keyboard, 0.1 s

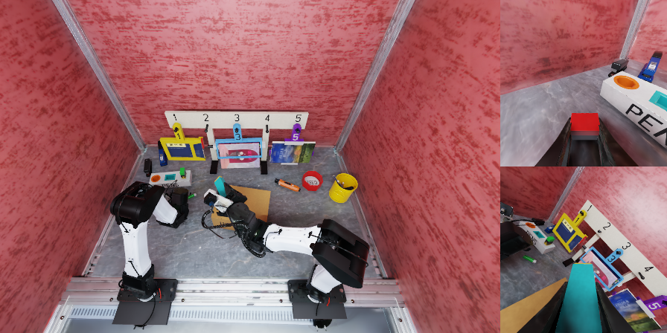R -98 647 419, -45 7 89, 65 -65 39, 33. L -441 854 495, -84 23 49, 50 0 87, 34. Camera 881, 0 77 63, 100 0 0

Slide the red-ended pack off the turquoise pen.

R> x33 L> a1 r1 s1 x34
